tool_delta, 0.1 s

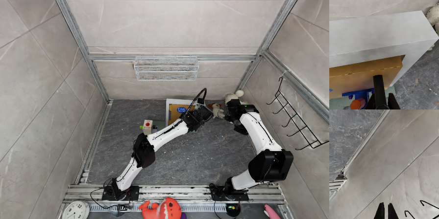R 492 658 405, 74 67 6, 48 -59 65, 7. L 204 665 515, 23 60 77, 96 0 -29, 13. Camera 901, 0 77 64, 100 0 0

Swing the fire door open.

R500500500500500500499 L476494470482499514487
